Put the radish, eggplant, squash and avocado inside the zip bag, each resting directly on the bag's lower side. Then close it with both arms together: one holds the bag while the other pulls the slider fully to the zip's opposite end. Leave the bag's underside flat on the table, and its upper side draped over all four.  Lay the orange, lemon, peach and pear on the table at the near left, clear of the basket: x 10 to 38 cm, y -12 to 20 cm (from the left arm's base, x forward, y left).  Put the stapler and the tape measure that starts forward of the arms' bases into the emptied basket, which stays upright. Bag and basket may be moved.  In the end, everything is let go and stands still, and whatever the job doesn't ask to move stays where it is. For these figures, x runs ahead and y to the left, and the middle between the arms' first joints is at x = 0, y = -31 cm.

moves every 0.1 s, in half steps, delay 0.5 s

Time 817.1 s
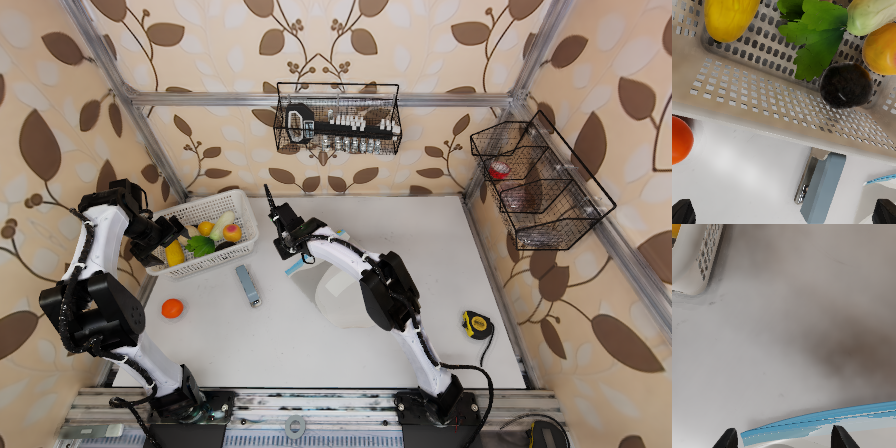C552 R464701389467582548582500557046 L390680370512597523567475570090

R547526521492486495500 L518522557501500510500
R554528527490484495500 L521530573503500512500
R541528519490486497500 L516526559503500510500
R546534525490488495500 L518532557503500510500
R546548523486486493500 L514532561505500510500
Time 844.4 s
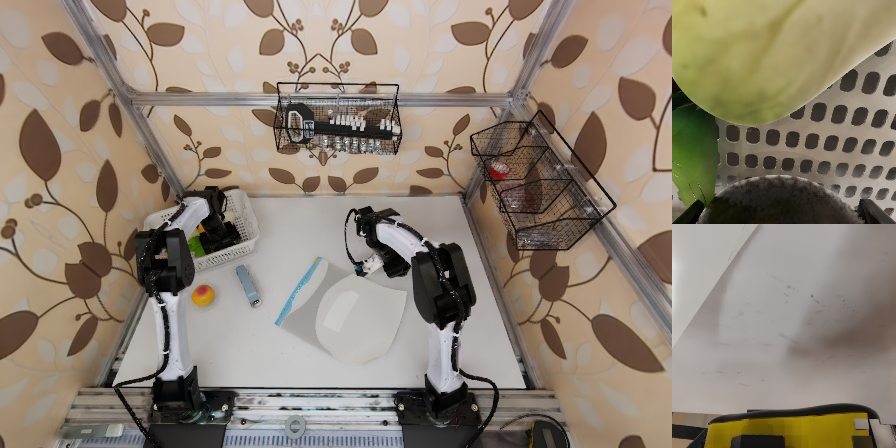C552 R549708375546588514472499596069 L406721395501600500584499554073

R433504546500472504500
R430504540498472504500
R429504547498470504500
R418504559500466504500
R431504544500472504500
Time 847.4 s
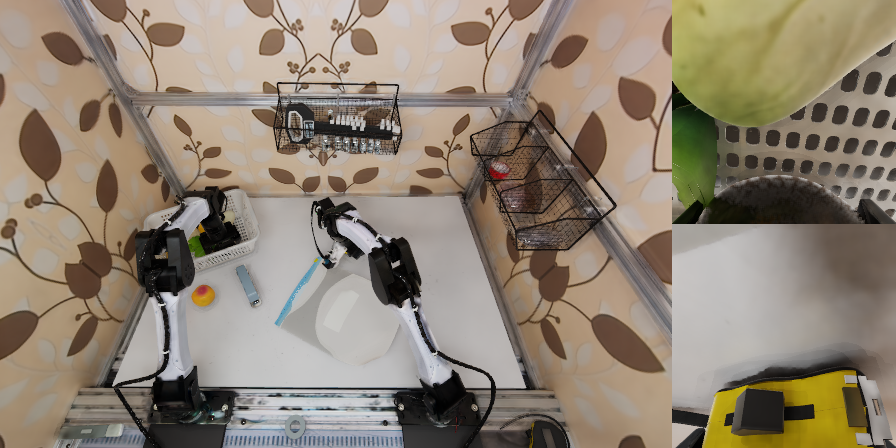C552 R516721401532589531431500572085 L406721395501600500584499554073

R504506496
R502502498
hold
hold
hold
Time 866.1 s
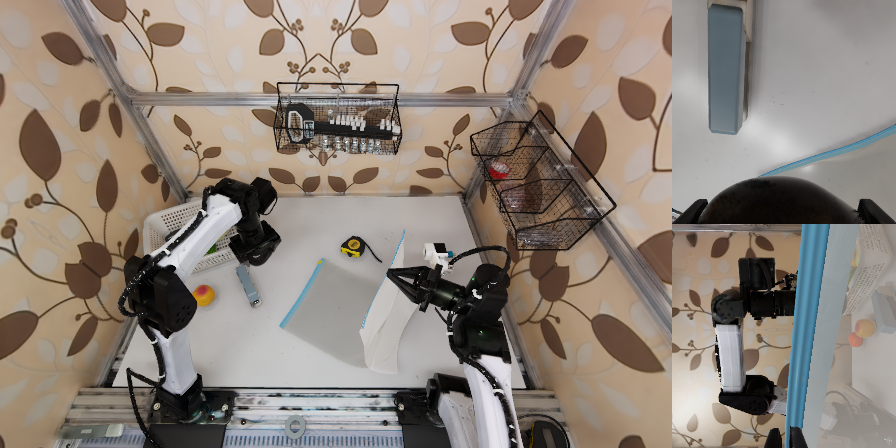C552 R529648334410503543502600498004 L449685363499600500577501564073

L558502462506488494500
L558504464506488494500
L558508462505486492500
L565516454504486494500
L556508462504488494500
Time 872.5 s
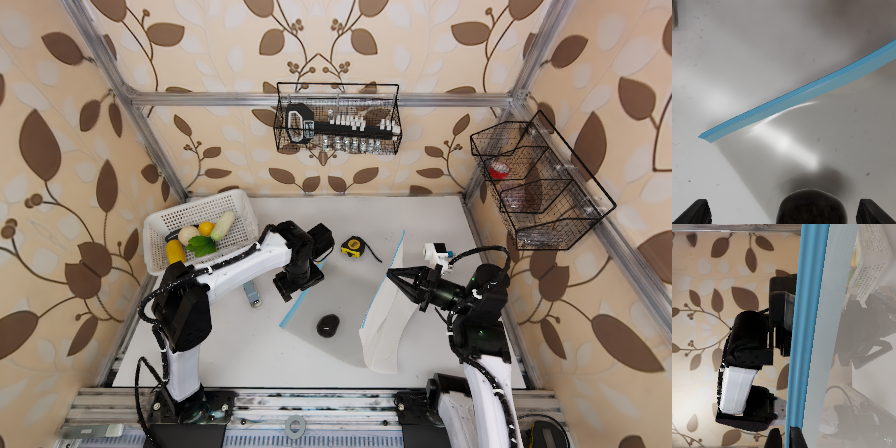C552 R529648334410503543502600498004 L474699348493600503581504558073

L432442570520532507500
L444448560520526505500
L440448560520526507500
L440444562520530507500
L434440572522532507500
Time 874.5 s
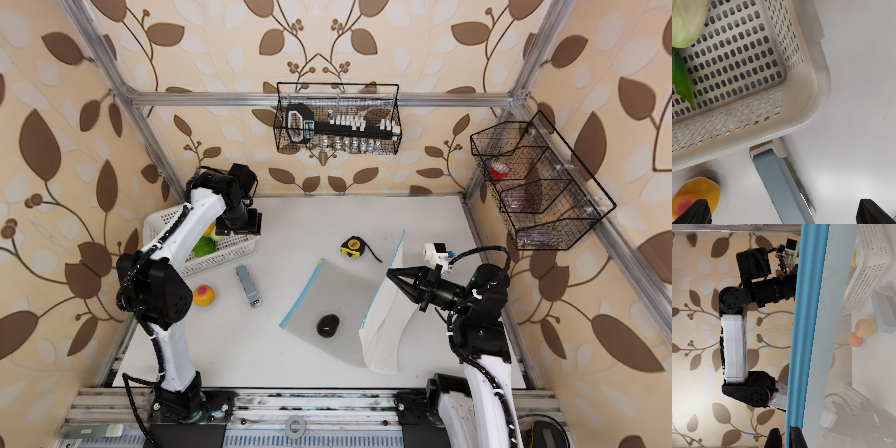C552 R529648334410503543502600498004 L431682385488596524599510508073

L443508588525534508500
L453504577522526507500
L451510575522526507500
L455520575523530509500
L451530577523530509500
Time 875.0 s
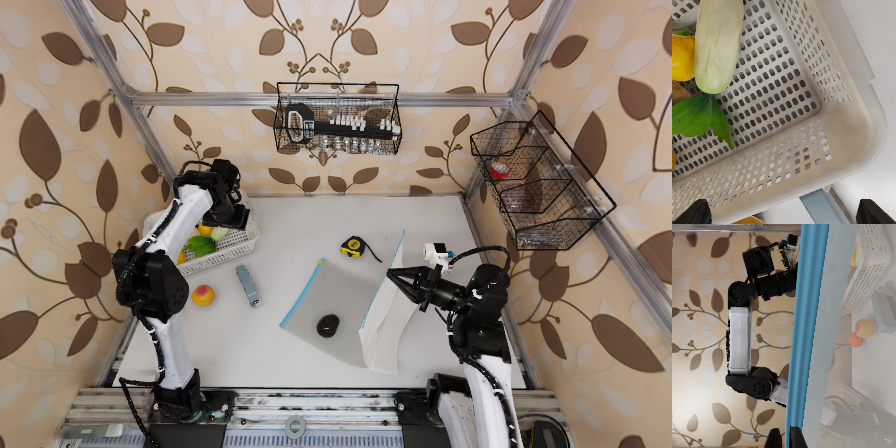C552 R529648334410503543502600498004 L421684394488595528599515493073

L454524567521526509500
L458518565521522509500
L466508560522522507500
L470506558520520507500
L469506552518516507500
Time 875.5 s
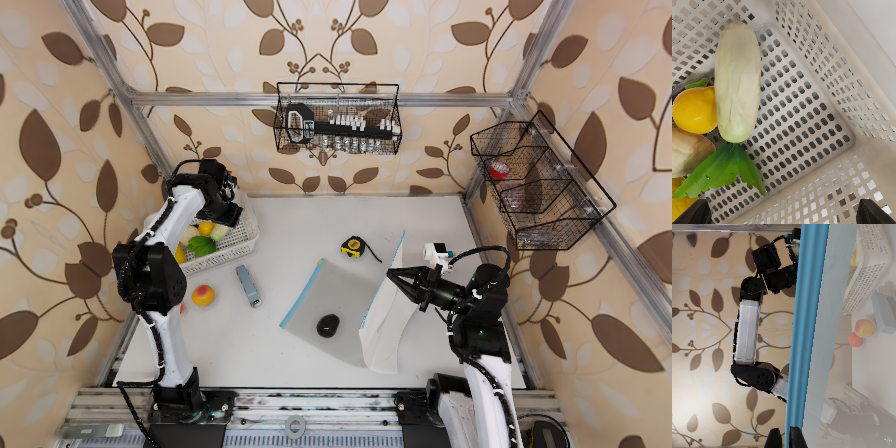C552 R529648334410503543502600498004 L412690403490593535596518479073

L473504548518514505500
L477496546518512505500
L479490543520510505500
L479492541518510505500
L476492540518508505500
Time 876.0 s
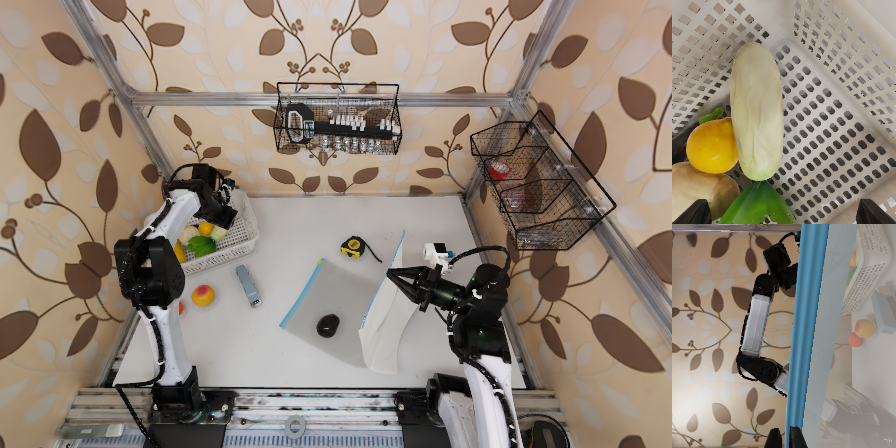C552 R529648334410503543502600498004 L405697410491592539593522469073

L476496538516508503500
L478492533516506503500
L484488531514506503500
L488484529514504503500
L490484529514504503500
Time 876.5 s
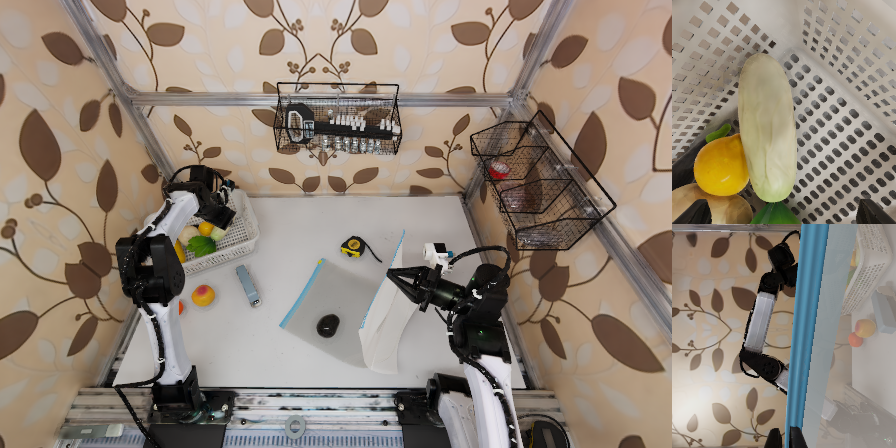C552 R529648334410503543502600498004 L403699413492591541591524465073

L490480529516502503500
L490478529516502503500
L490480527514502501500
L491484519512500501500
L493486512508500501500
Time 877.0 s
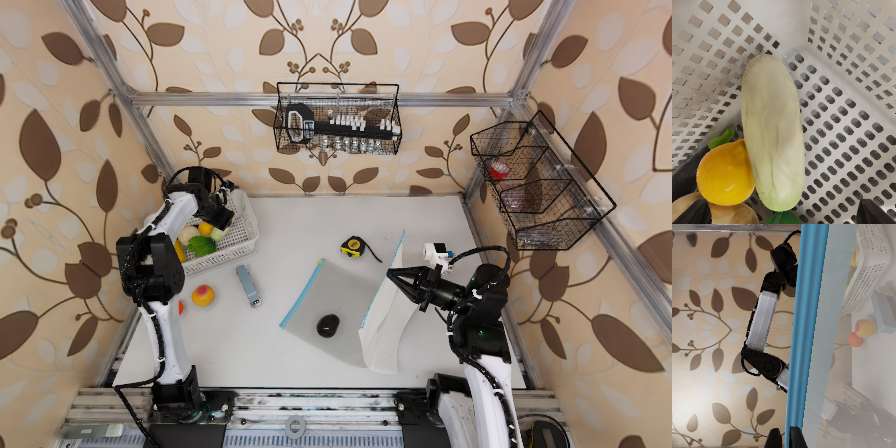C552 R529648334410503543502600498004 L402701414493591541590524463073

L499490508
L500494502
L500496498
L502496498
L502496498
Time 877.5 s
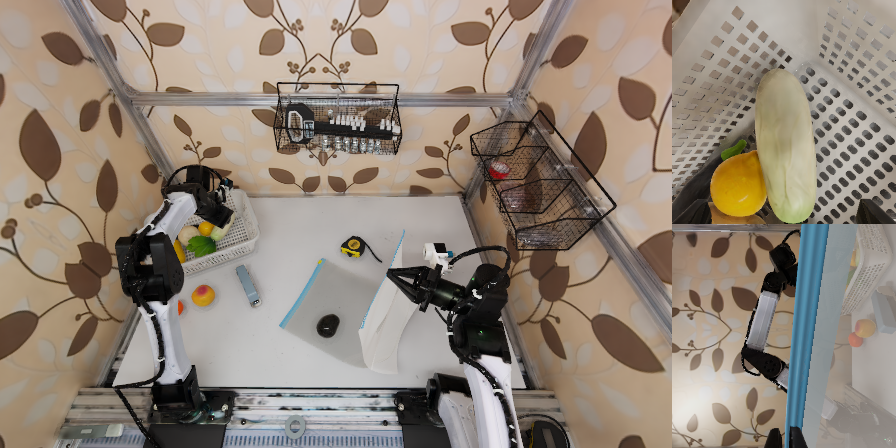C552 R529648334410503543502600498004 L400700417493589546589527463073

L500496498
L502498498
L500496498
L500496498
L500498498
hold
L498526506
L495554514
L495554516
L493572520
L491580523
L491580521
L489576521
L489564519
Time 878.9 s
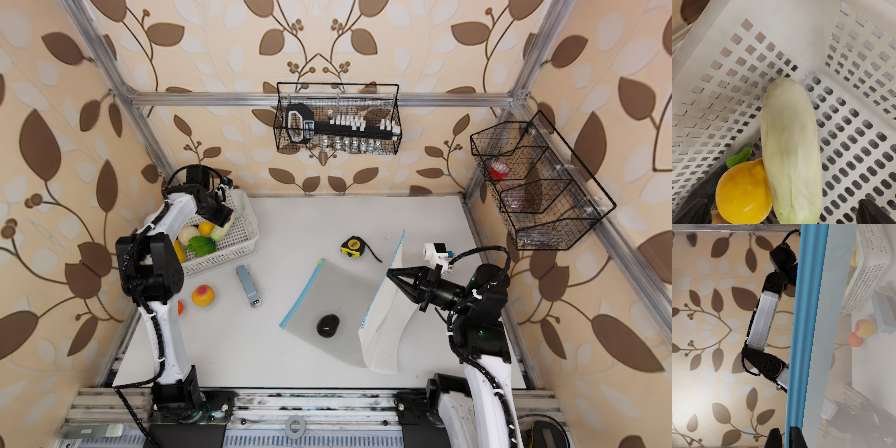C552 R529648334410503543502600498004 L400701419492587548589528464073

L489554519
L489546519
L491534517
L491530519
L491526521
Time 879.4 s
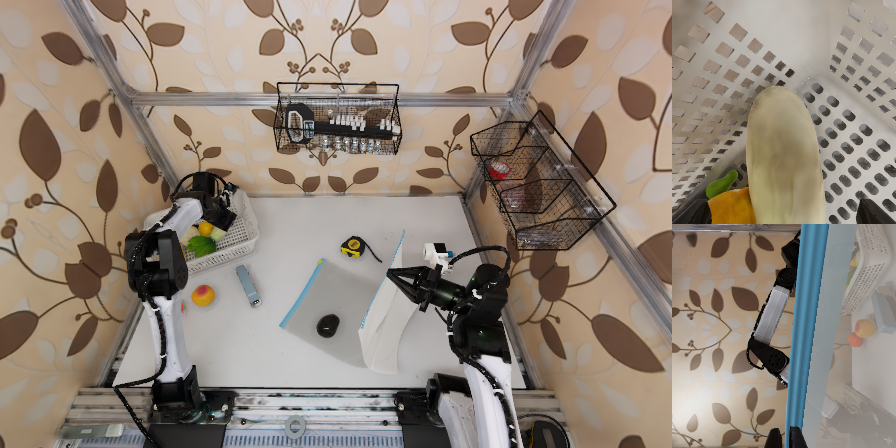C552 R529648334410503543502600498004 L400710422493588548589528463073

L489528523
L491528519
L491526517
L491520515
L491516515
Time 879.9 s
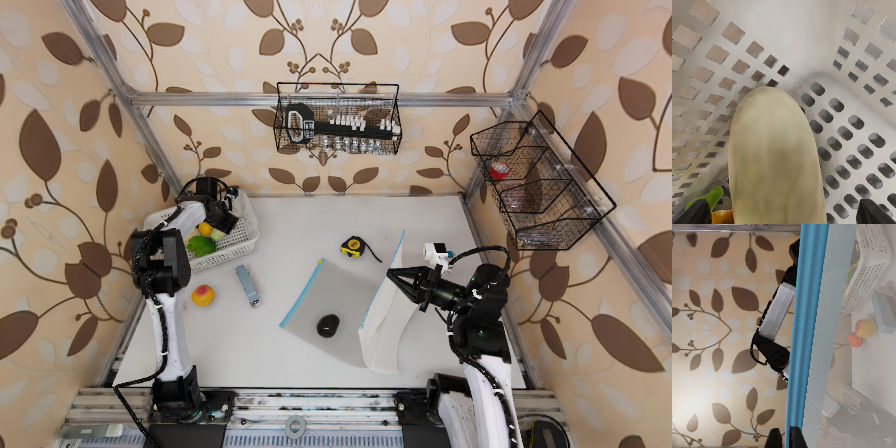C552 R529648334410503543502600498004 L399716423493588547589527463073

L491514513
L491514511
L493516510502500500495
L495514508500500500495
L496510504500500500492
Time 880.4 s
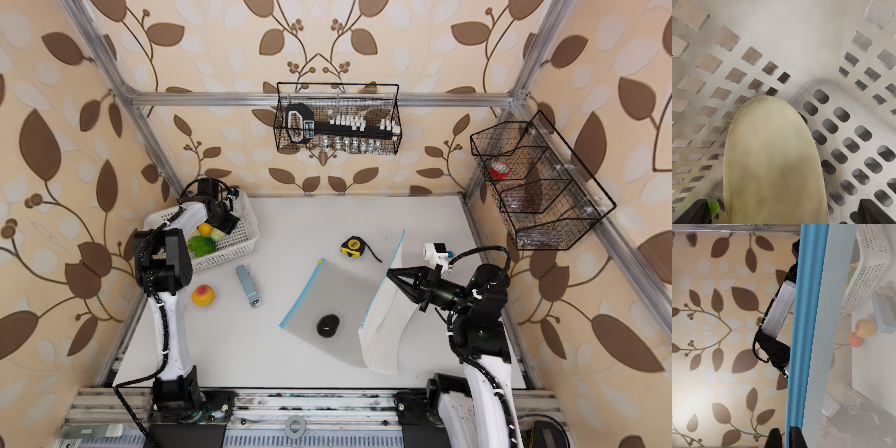C552 R529648334410503543502600498004 L399718424493588547589527463073

L500502504500500500492
L502498502500500500492
L500498500500500500492
L502500498500500500492
L502502498500500500492
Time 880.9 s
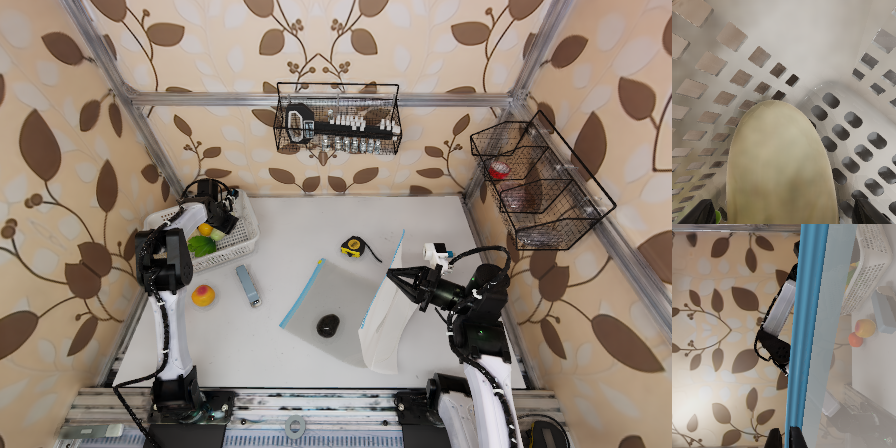C552 R529648334410503543502600498004 L398720425492588547589527464068

L502502498500500500492
L502502498500500500492
L500502498500500500492
L502502498500500500492
L502502498500500500495
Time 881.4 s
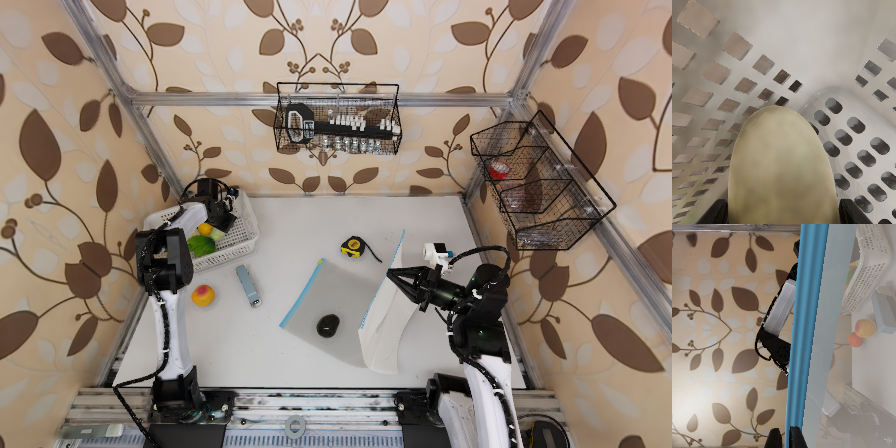C552 R529648334410503543502600498004 L398720426492588548589528464053

L502502496498500500495
L502502496498500500506
hold
hold
hold
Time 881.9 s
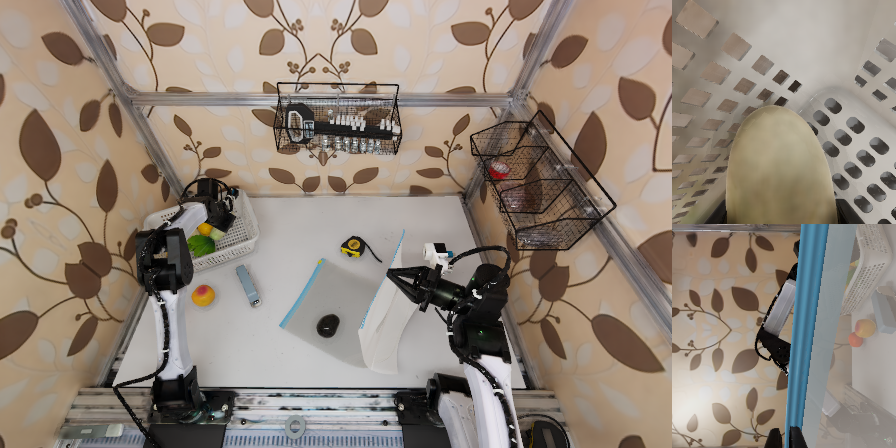C552 R529648334410503543502600498004 L398720426492587548589528464048

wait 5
L500476496
L500450494
L495410488
L491370485
L491330491512502497500
L490348499518502499500
L490342497522502497500
L496344496526502494500
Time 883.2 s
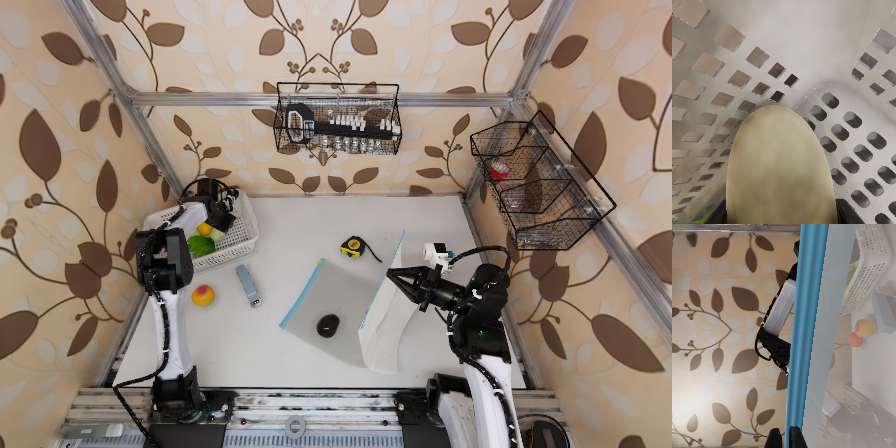C552 R529648334410503543502600498004 L398720425492589545589527463048

L498328500530504492500
L500354504528504494500
L506340504534504492500
L512336495533504490500
L541334481531504486500
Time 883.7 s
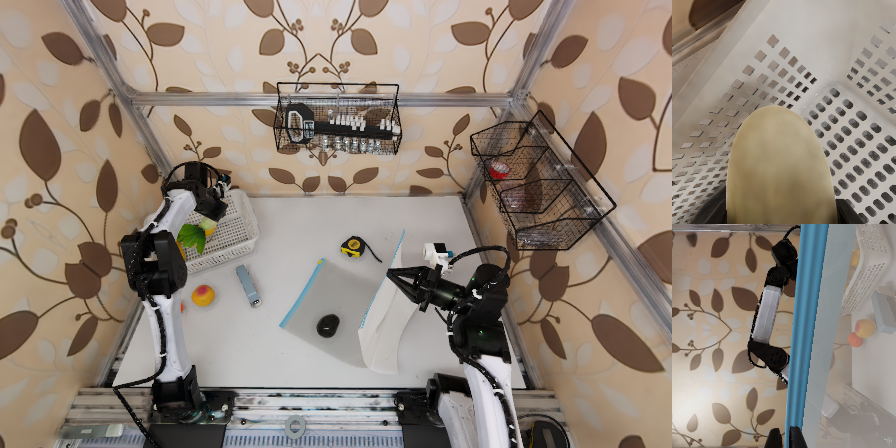C552 R529648334410503543502600498004 L397698423493587548589527464048

L535360484527504488500
L556364472523502487500
L572396467515502485500
L590418460509504485500
L595430454507504484500
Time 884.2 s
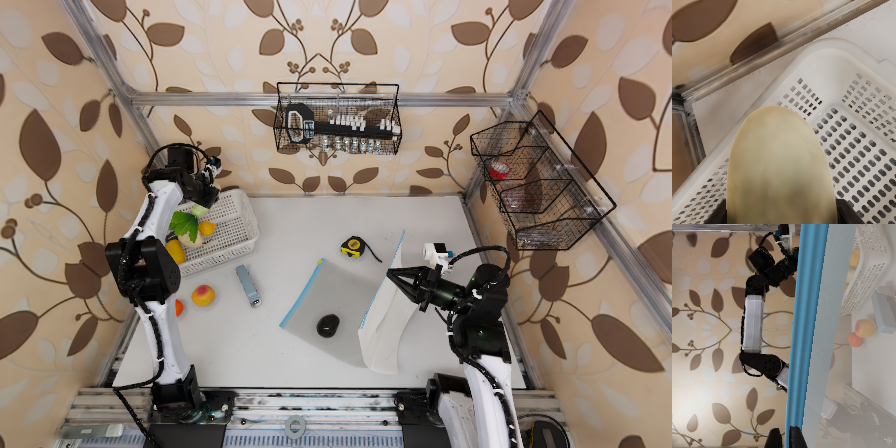C552 R529648334410503543502600498004 L398679422497581558590528466048

L566444462505500486500
L560460462501498486500
L564472462499498486500
L577476453495498486500
L566470462499498490500
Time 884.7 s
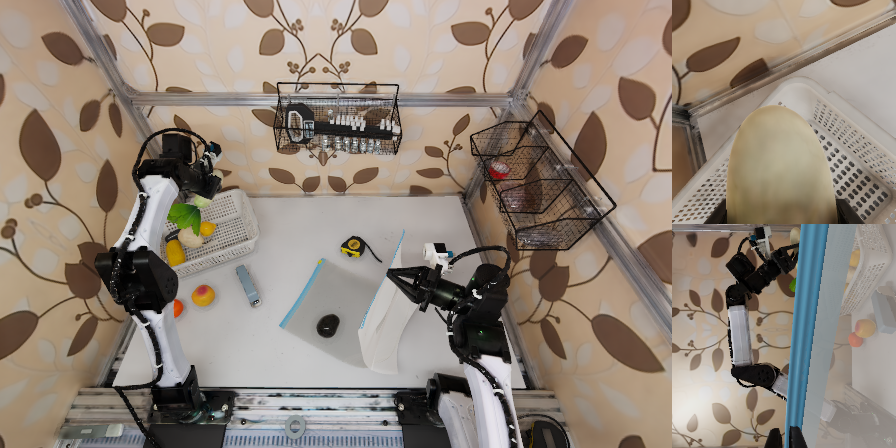C552 R529648334410503543502600498004 L408664417503577563591525466048

L564464462501498490500
L560468458499496488500
L569470452497496488500
L554470463499494490500
L560472460499496490500
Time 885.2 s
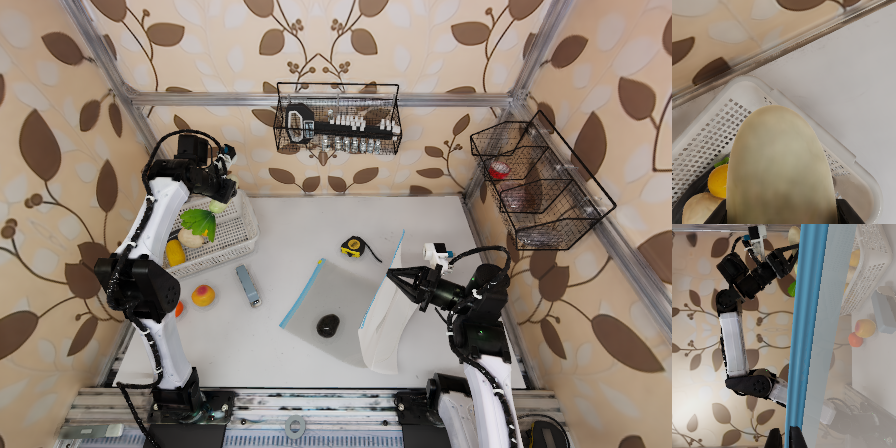C552 R529648334410503543502600498004 L423662409509580559591517463048

L558474458497494490500
L567474454495494488500
L554472463499496490500
L556470460499496490500
L558468458499494488500
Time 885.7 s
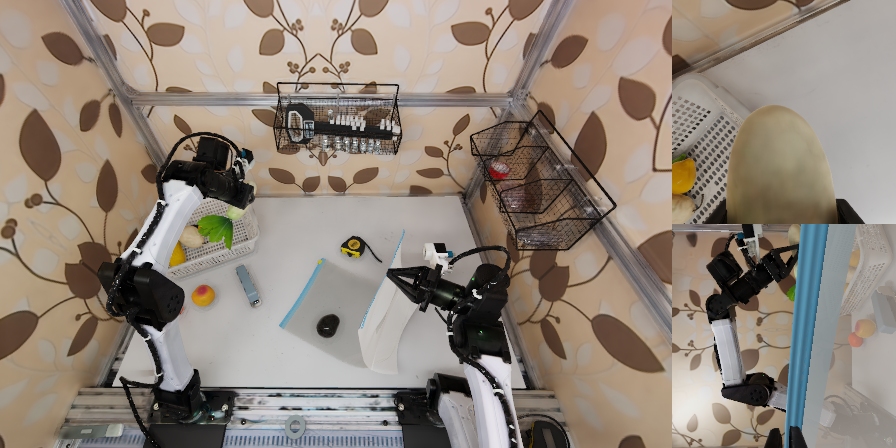C552 R529648334410503543502600498004 L437661402515582555591510460048

L567470454497494488500
L554472463499496490500
L556470462497496488500
L556468462497494488500
L567466458497494486500
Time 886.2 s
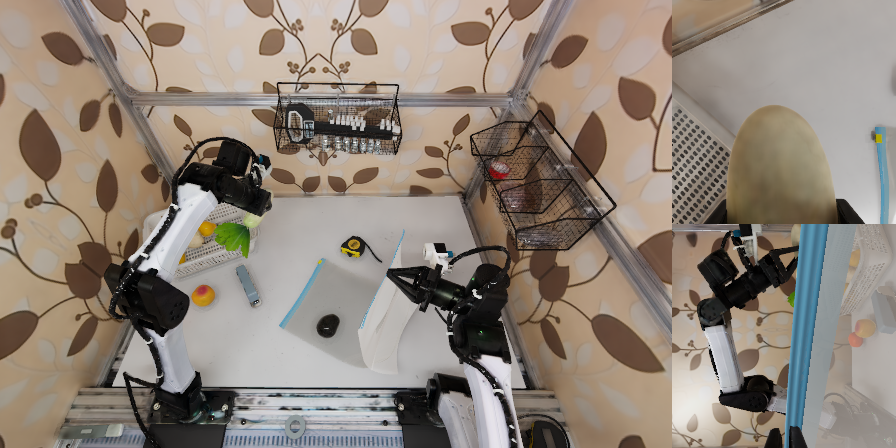C552 R529648334410503543502600498004 L449662395519585550591504459048

L556466466499494488500
L560472466499496488500
L560476468497494488500
L572478463495494486500
L558478472497494488500
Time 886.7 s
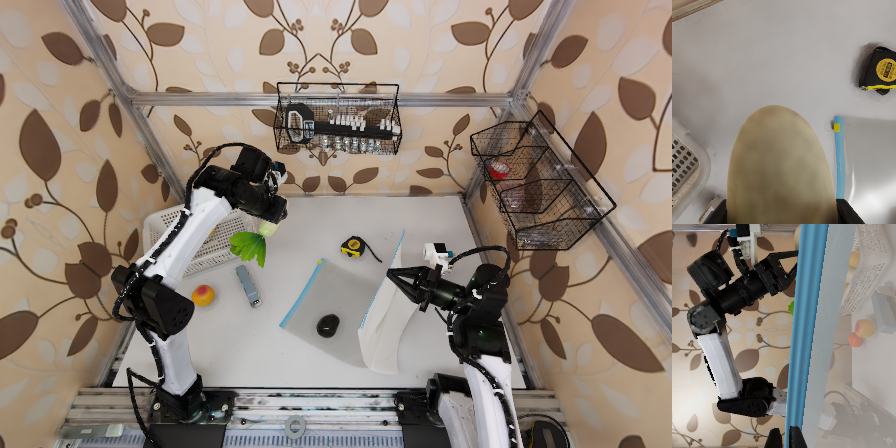C552 R529648334410503543502600498004 L462662387523587544591497459048

L561494474495496490500
L563506474493494490500
L574512469491496489500
L563506476493496490500
L563514478495496488500
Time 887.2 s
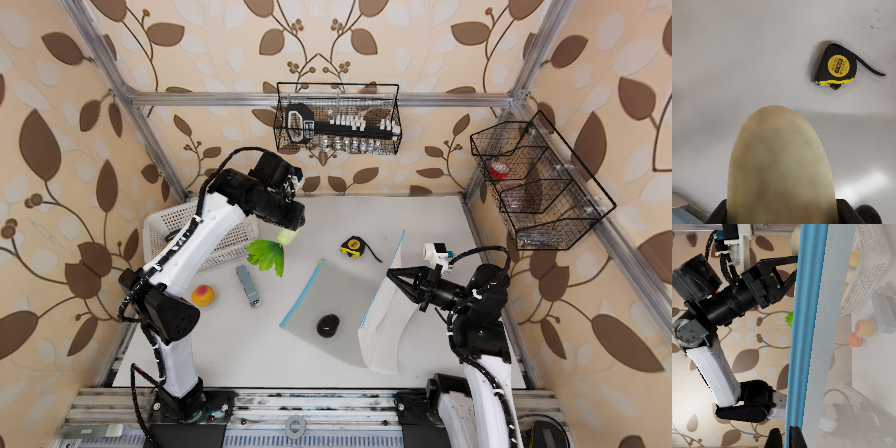C552 R529648334410503543502600498004 L477659377529587540590489458048

L563522480497494488500
L575532475497496486500
L563522482499496486500
L561520486501496484500
L560528490503494484500
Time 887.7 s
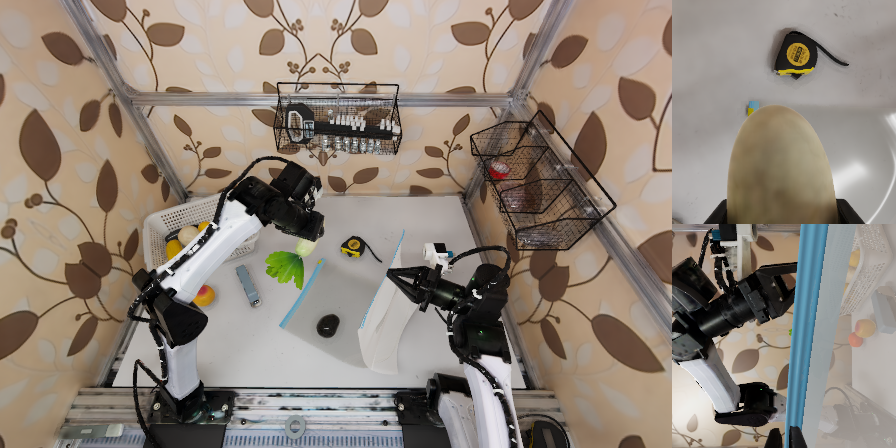C552 R529648334410503543502600498004 L487662371532588535589484458048

L565540484503496484500
L555522489505496484500
L558514492507496480500
L558516496509496479500
L564530490507496480500
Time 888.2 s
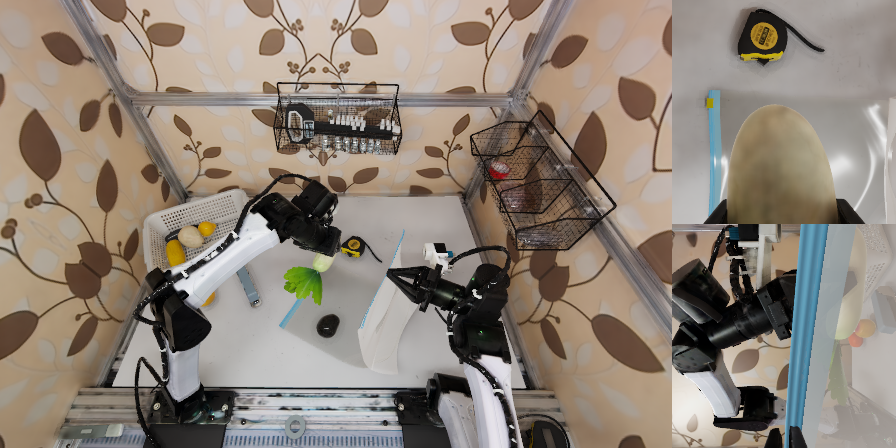C552 R529648334410503543502600498004 L498671364534589531589480459048

L556514491507496482500
L560514492507496480500
L562524496507496480500
L564544490505496482500
L556534493505496486500
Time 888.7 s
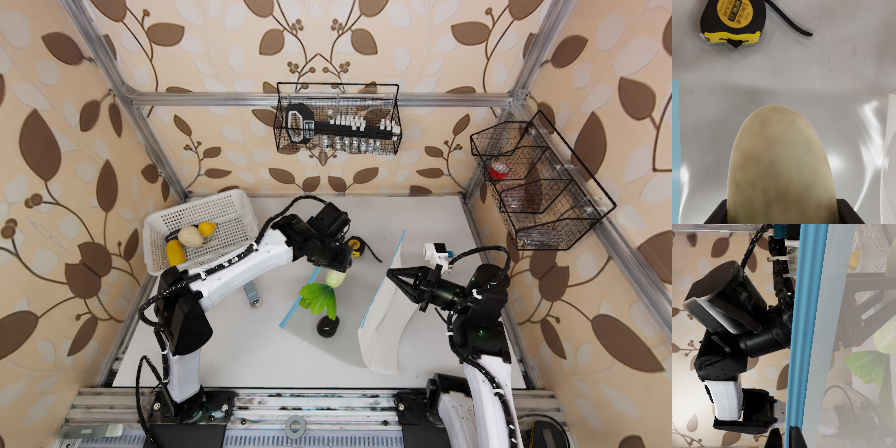C552 R529648334410503543502600498004 L506683360537589528589476461048

L560540494503496486500
L560546496503496486500
L564560492503496486500
L550546495503496490500
L548546497503496490500
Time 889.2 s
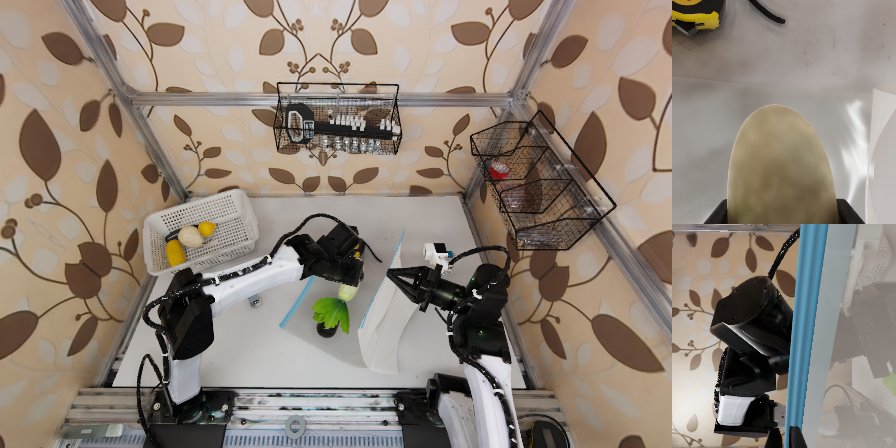C552 R529648334410503543502600498004 L514692354542586528587470461048

L546542501505496490500
L546550501505496490500
L536542500506496494500
L526538504506496494500
L521526511505496492500
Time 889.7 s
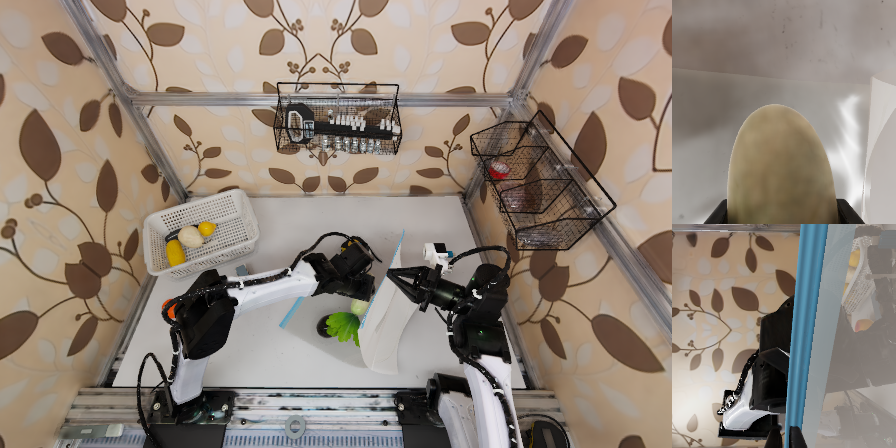C552 R529648334410503543502600498004 L523704350546585526586466461048

L519528513506496494500
L517530511504496494500
L515528509504496496500
L512518507504496496500
L514514507504498496500
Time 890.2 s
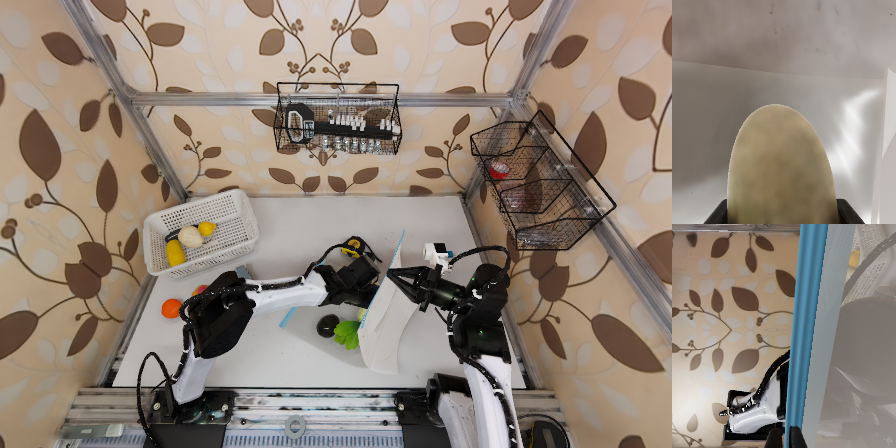C552 R529648334410503543502600498004 L527712348547584526585465461048

L512514507504498496500
L512520507504498496500
L510518505
L510516505
L510512505
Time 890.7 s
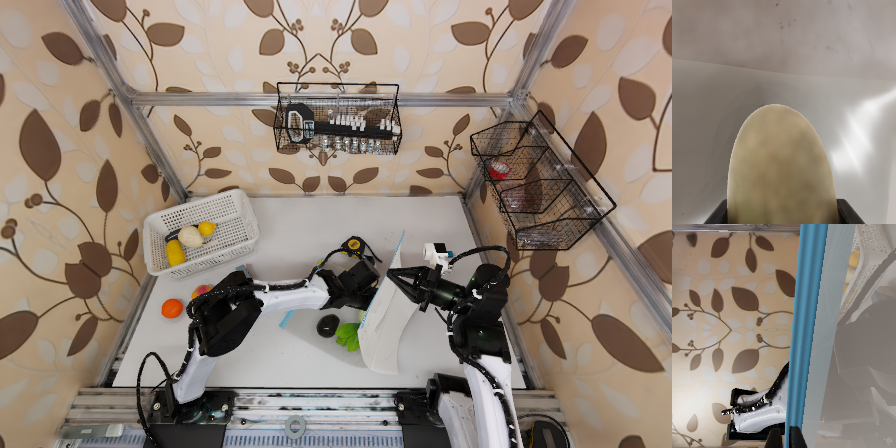C552 R529648334410503543502600498004 L528717349547584527585464462048

L510508505
L508508505
L508508505
L508506505
L508506505504498498516
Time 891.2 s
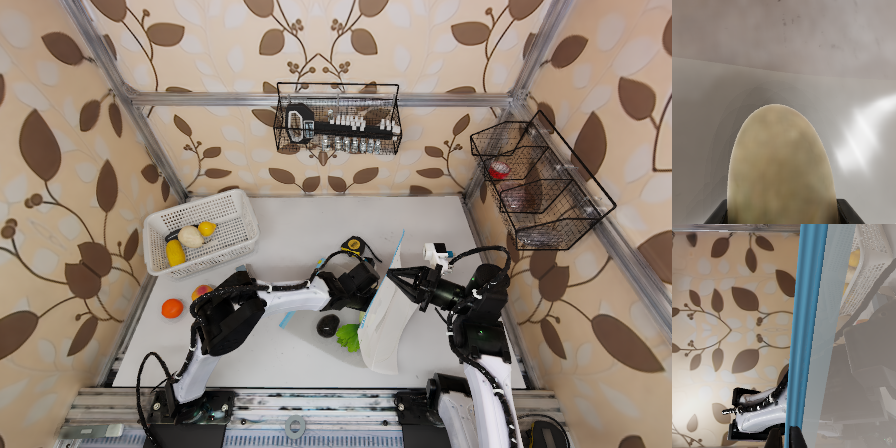C552 R529648334410503543502600498004 L528719349548583527585464462048

L508506505504498498516
L506506504502498500510
L504504502
hold
L504496502
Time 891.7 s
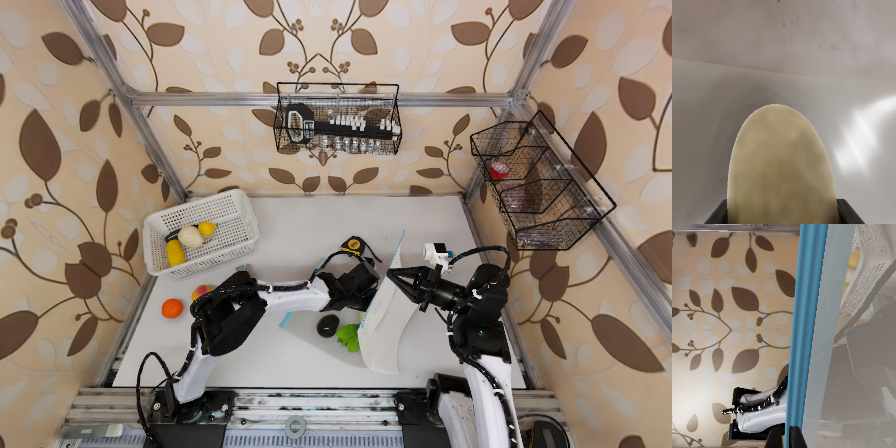C552 R529648334410503543502600498004 L528719349548583528585463462050

L504494502
L504494502
L504494502
L504494502
L504494502
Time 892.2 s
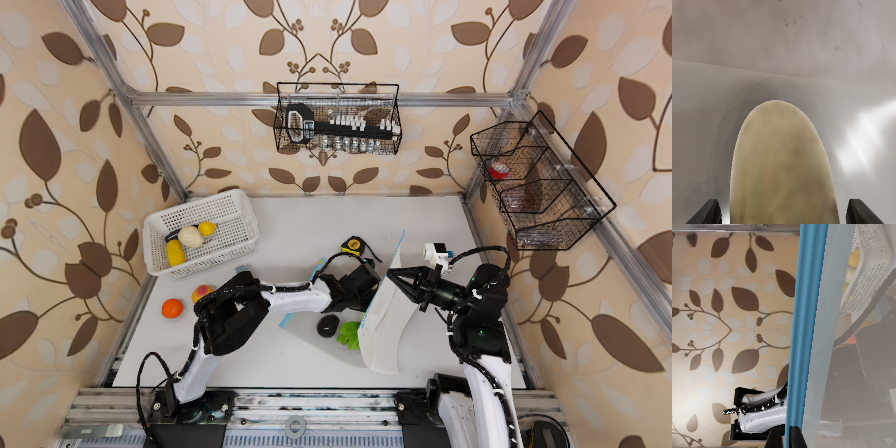C552 R529648334410503543502600498004 L529721350548583529585464462063

L502494502
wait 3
L492456502
L484412505
L451386515498496502500
L419368523498494502500
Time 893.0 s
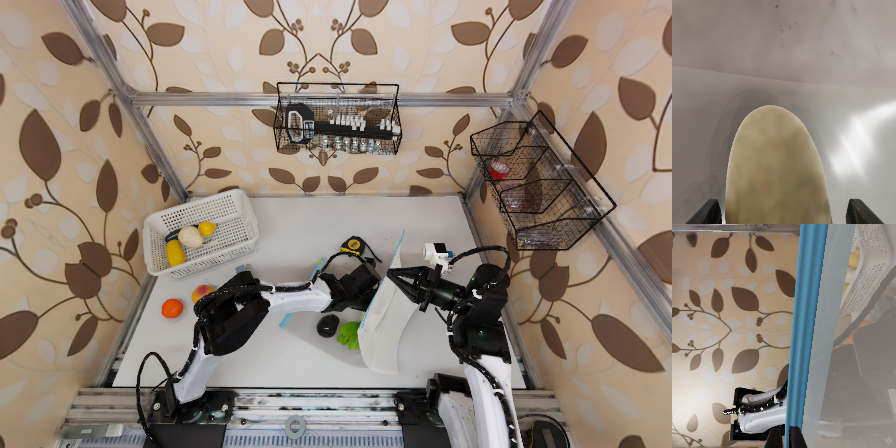C552 R529648334410503543502600498004 L530720350548582529585464462063

L401384526498490504500
L395414525497490508500
L401446512493492512500
L426474497491496513500
L424474497491496513500
L418464499493494510500
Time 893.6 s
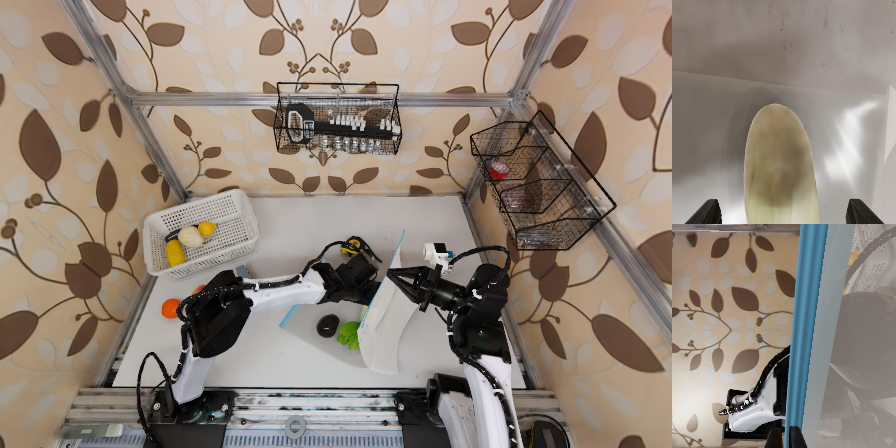C552 R529648334410503543502600498004 L524707352546584530587465465063

L406452506493492510500
L424454503494494506500
L424456501494494506500
L422458499493494508500
L412450501493492510500
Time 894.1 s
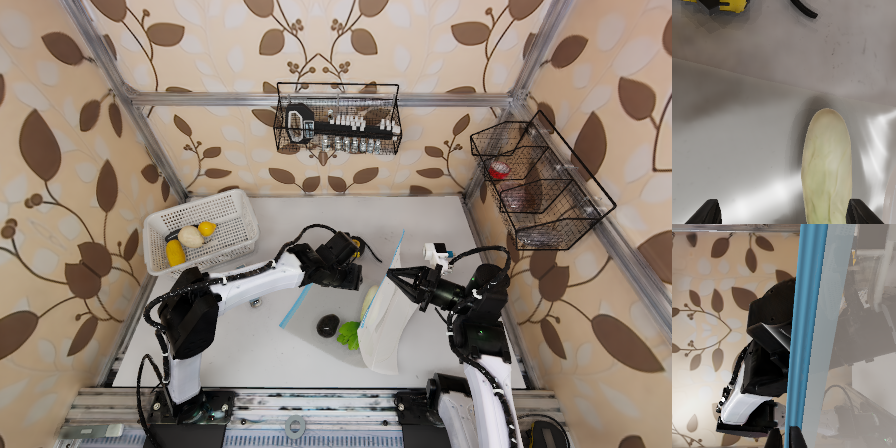C552 R529648334410503543502600498004 L510699356539587530591469473063

L428452502496494506500
L428448502496494506500
L424450501494494506500
L410446506495492508500
L426454503494494506500
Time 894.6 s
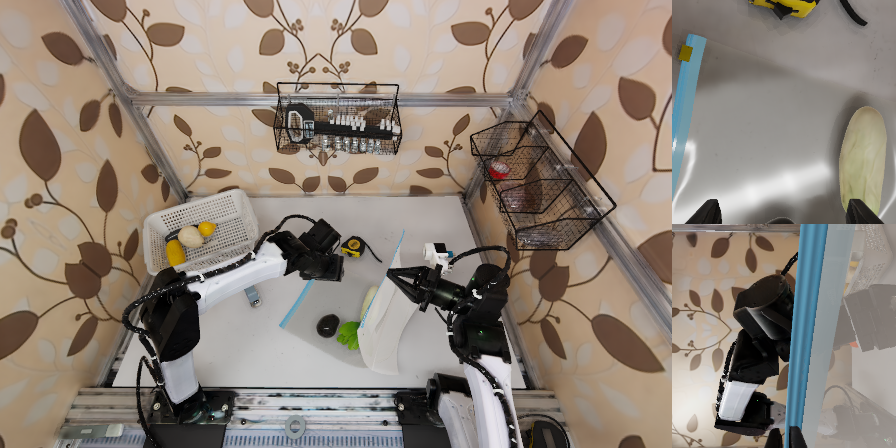C552 R529648334410503543502600498004 L496693359531590530595474481063

L426456497495496508500
L422458495493496508500
L408458498493492510500
L424460497494494506500
L422464495495494508500
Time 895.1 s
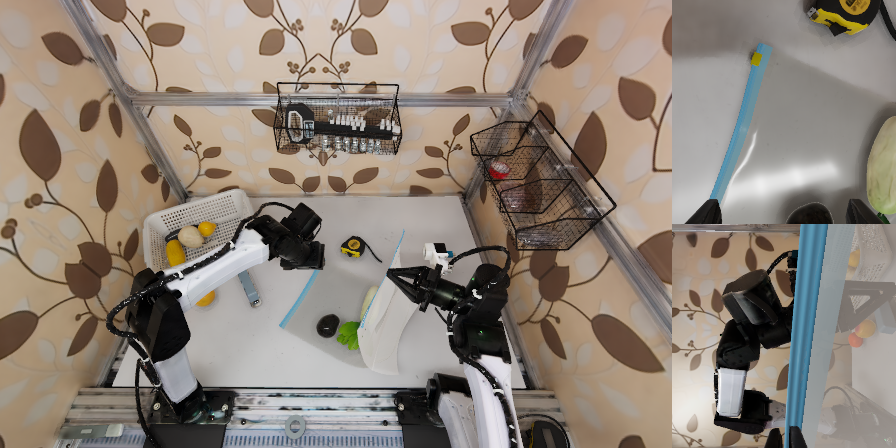C552 R529648334410503543502600498004 L483687363524593529597478490063

L419468493495494508500
L406468498493492510500
L422470497495494508500
L422472497497494508500
L418478495495494510500
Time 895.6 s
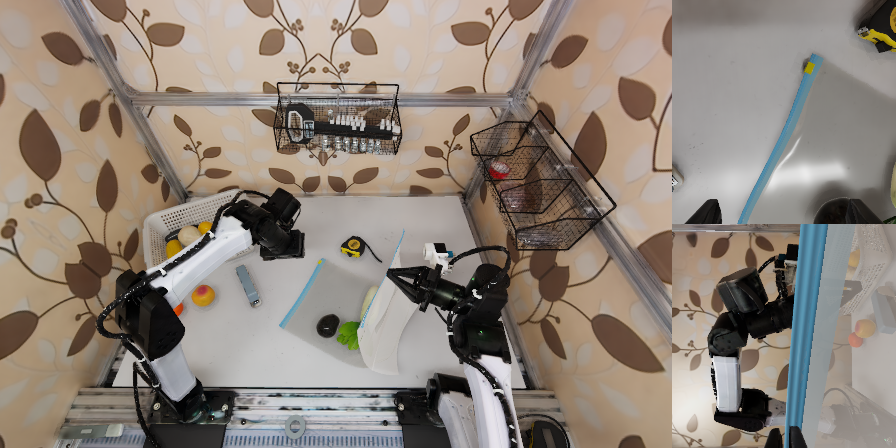C552 R529648334410503543502600498004 L468681367517595527599483499063

L404480496493492512500
L422478497495494510500
L422484497495494510500
L420490495493494510500
L408496498491492513500
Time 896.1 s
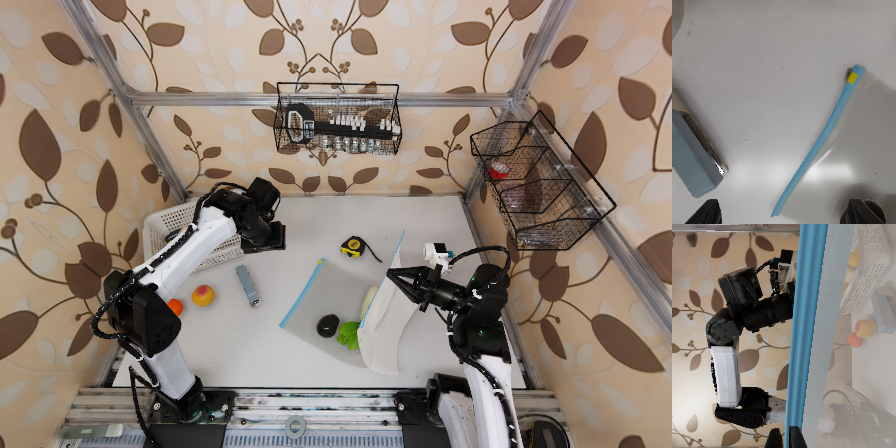C552 R529648334410503543502600498004 L456679369511596525599487505063

L422496497493494510500
L424500499491496513500
L422504499489496513500
L410506502487492513500
L426506497489494511500
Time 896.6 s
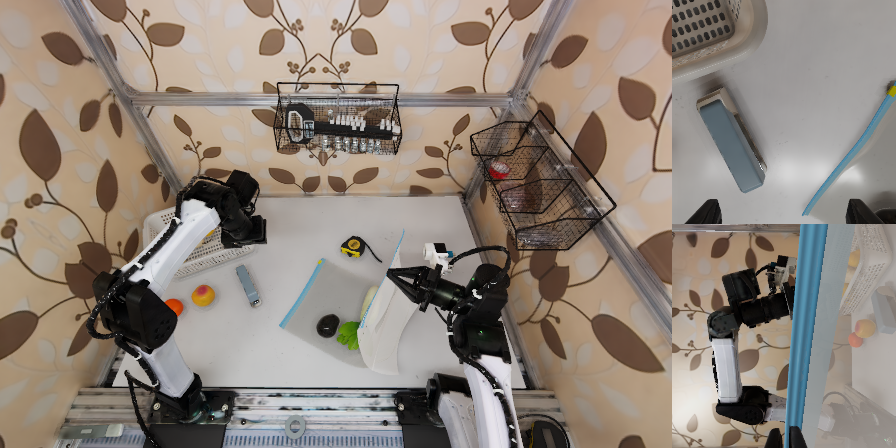C552 R529648334410503543502600498004 L442676372505597524599492513063

L426508497487494513500
L424510497487494513500
L412512501487492513500
L426512495487492511500
L426518495487492511500
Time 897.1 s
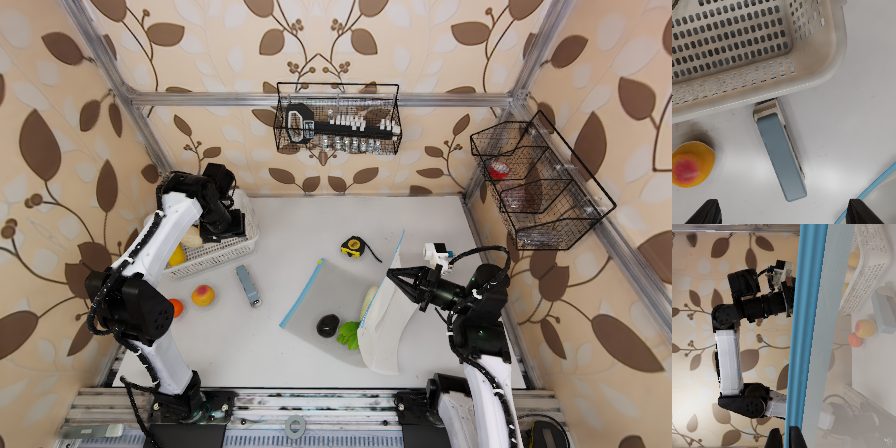C552 R529648334410503543502600498004 L426675376498598522598498521063

L426522497487494511500
L414528499487492513500
L430522496489492511500
L432528496489492511500
L432530500491492511500
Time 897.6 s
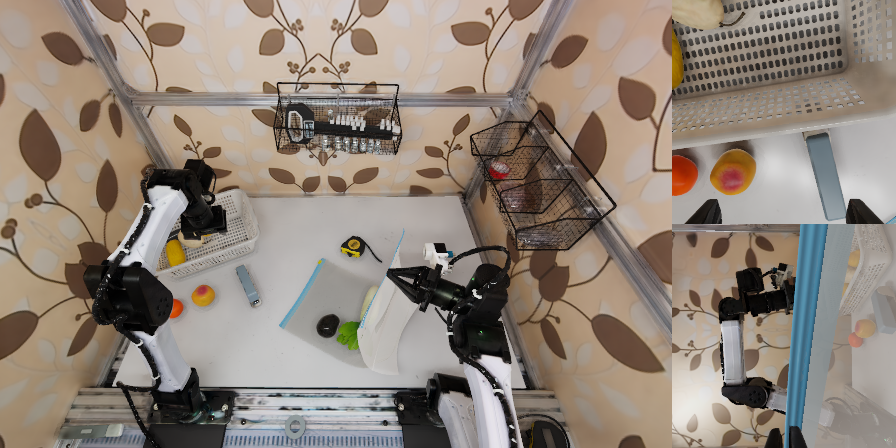C552 R529648334410503543502600498004 L412677379491598518596504528063

L420540507489490513500
L434532504491492511500
L434536504491492511500
L436538504493492510500
L430544506493490512500
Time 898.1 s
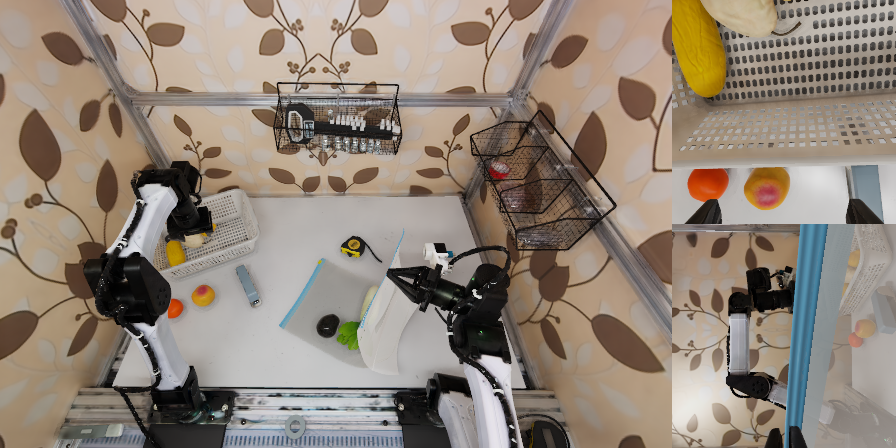C552 R529648334410503543502600498003 L399681380484598512593511534063

L438540502493492510500
L444536499493492510500
L454530499493494508500
L456528497492494506500
L460526497492496506500
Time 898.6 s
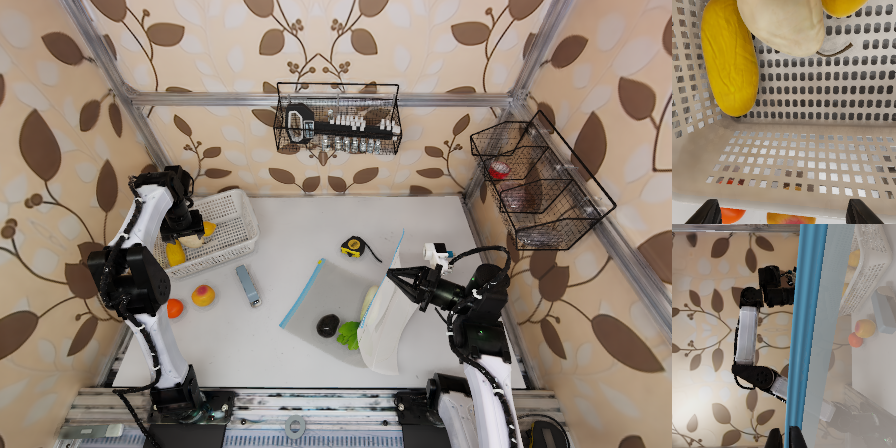C552 R529648334410503543502600498003 L388689383478597507590517540063

L464520494492496506500
L470514494494498506500
L472512494494498504500
L473514492494498504500
L473516490492496504500
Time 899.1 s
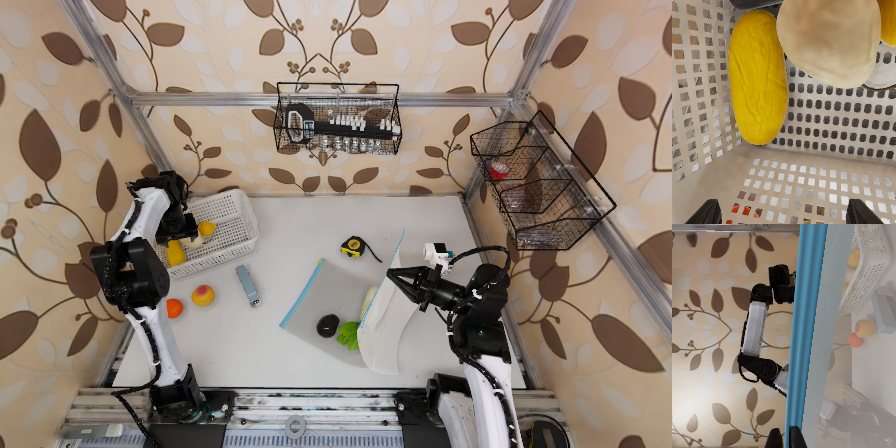C552 R529648334410503543502600498003 L379696385474596504587522545063

L473516490492496504500
L479512489492498504500
L483508487494498502500
L487504487
L487502487
